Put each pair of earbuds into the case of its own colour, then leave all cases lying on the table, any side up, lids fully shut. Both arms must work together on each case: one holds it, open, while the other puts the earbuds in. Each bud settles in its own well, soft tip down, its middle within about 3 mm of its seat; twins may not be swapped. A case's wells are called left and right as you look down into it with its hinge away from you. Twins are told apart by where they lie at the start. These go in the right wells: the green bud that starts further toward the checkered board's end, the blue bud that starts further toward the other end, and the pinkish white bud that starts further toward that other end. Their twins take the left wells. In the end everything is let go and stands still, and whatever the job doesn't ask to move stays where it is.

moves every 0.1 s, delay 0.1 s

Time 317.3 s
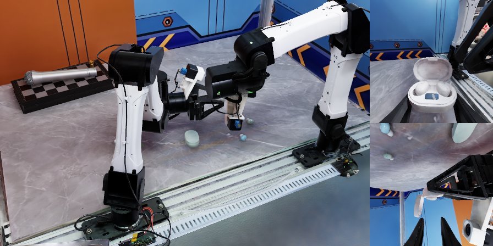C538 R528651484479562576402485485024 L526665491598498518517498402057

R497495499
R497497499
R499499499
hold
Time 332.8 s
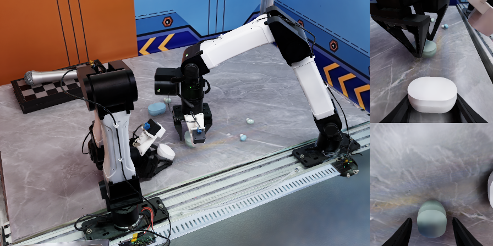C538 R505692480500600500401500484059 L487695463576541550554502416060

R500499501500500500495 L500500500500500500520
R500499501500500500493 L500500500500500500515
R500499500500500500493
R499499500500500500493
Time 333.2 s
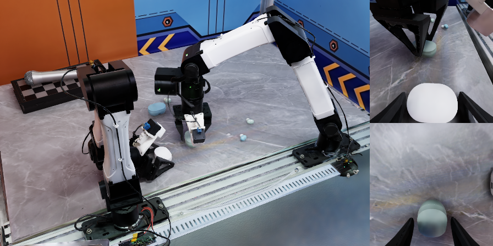C538 R505692480500600500401500484051 L487695462576541550554502416076

R500499500500500500493
R499499500500500500493
R499499500500500500493
R500499500500500500493
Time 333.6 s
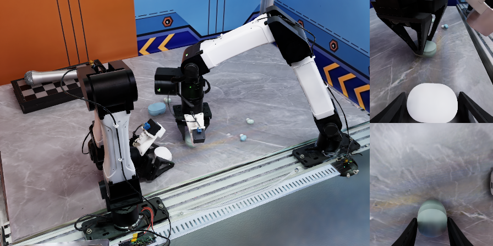C538 R505692480500600500401500484041 L487695462576541550554502416076

R500500500500500500493
R501500500500500500493
R501500500500500500495
R501500500500500500495
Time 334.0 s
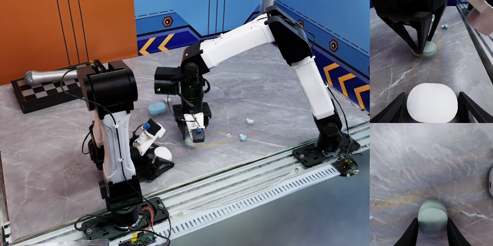C538 R505691480500600500401500484040 L487695462576541550554502416076

R501496500500500500506 L495496497
R501491500 L491491494
R501482500 L485482491
R501474500 L483475489501503500500
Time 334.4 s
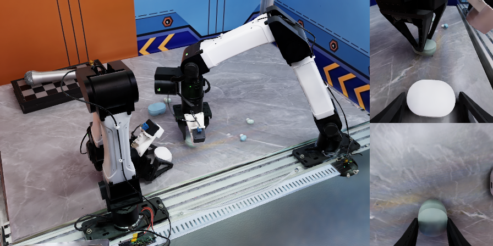C538 R506691480501600500401501484040 L484693462575541551556502417076

R509467499499501506500 L500469493501509497500
R519463499498501510500 L521466495498516493500
R525462498498501513500 L536467501498519492500
R521463497497501515500 L537468510499517492500
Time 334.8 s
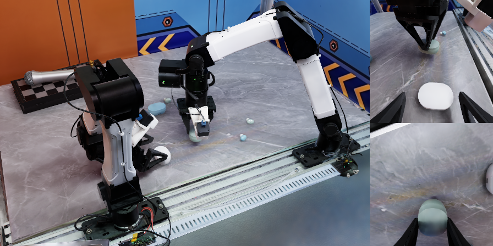C538 R511683480498600500401498485040 L486685462582539542545503411076

R515470496497501516500 L533471517499513492500
R514476496497501515500 L531472522499511493500
R515477496497501515500 L531472527500510493500
R513476496497500516500 L530474528500509494500
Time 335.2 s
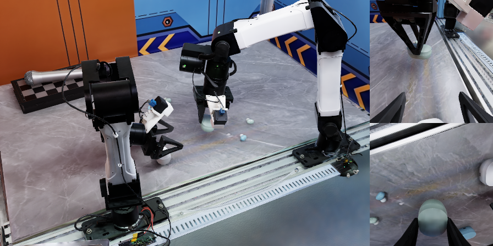C538 R518675480486599498402486487040 L498677466590534527529499404076

R511476497497500516500 L530475527500508494500
R508479497497500514500 L528477525501507495500
R506483497498500512500 L525479522502506496500
R503486497498500511500 L521481520502505496500
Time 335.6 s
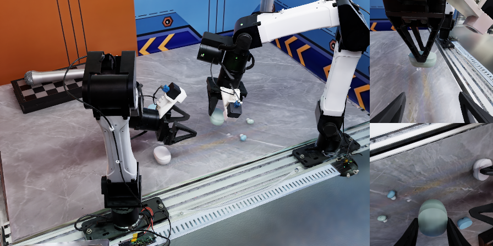C538 R524669480476597497404476488040 L507672472594530517519496402076

R502489497498500509500 L514484516502503497500
R500490498498500508500 L512487514503502498500
R498491498498500508500 L511490511503501498500
R498492498499500507500 L512491511503501499500
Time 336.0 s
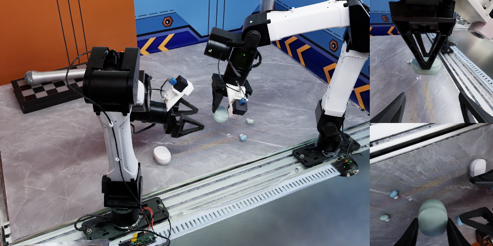C538 R526668480473596496405473488040 L512670474595527513515495401076

R498492498499500507500 L511492511503501499500
R497492498499499507500 L509493511503500500500
R498493498499500507500 L509492512504500500500
R498493498499500507500 L509492513504500500500
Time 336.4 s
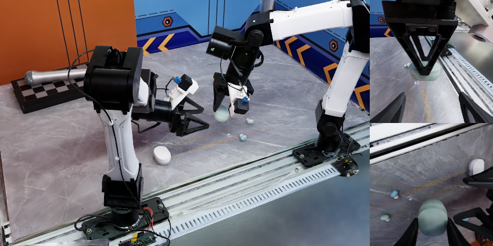C538 R526667480471596496405471488040 L515669475596526511513494401076

R497493497499500507500 L507493513504499500500
R496493498499500506500 L504494513504499501500
R496493498499500506500 L501495511504498501500
R496494498499500506500 L500495510504498501500
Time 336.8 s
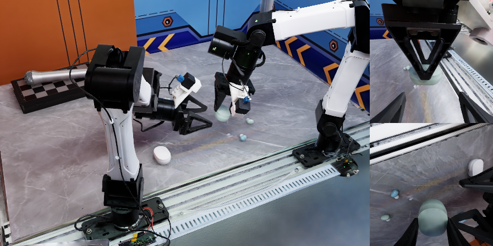C538 R527667480471596496405470488040 L517669475596525510512494401076

R496494498499500506500 L500496510504498501500
R496494498499500505500 L500496509504498502500
R496496499499500503500 L500497508504499502500
R497499500 L500498506503499501500
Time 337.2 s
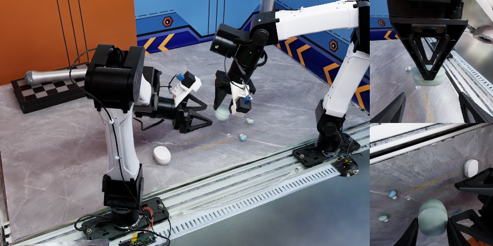C538 R526665479466594495407466488040 L517668477596525511513496401076

L500500503
hold
hold
hold
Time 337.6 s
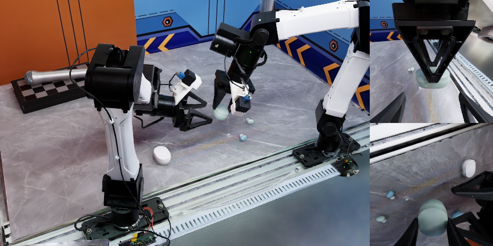C538 R525665479466594495407465489040 L517668478596526512514497401076

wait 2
L504502500501499500500
L509504500502499500500
L513506500502498500500
L513507501501498499500
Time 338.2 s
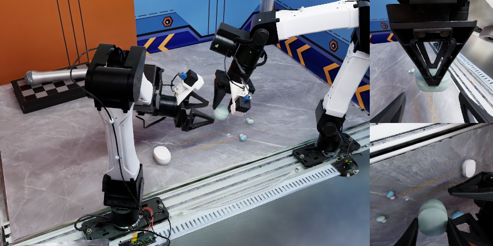C538 R525665479466594495407465489040 L520668478596525512513500401076

L511505503501497499500
L507503504501497499500
L506501503501497499500
L506502502
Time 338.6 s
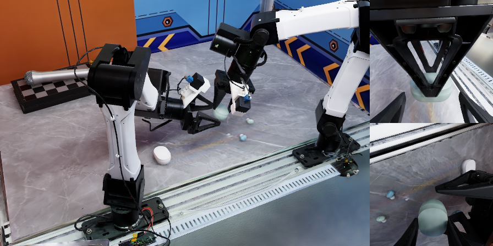C538 R525665479466594495407465489040 L523669479596524514514502401076

L507504501
L508504501
L505504501
L502503501
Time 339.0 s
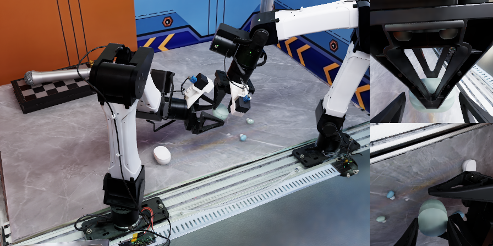C538 R525666479466594495407466489040 L526670479596524514514503401077

L499502500
L499502500
L499502499
L499502499
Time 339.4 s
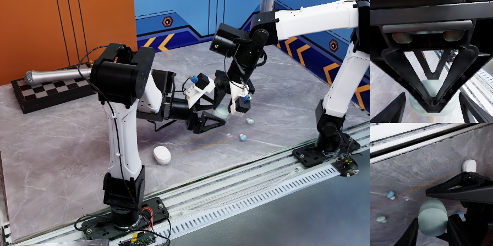C538 R526666479466594495407466489040 L526670480596524515515503401077

L499503499
L499502499
hold
hold
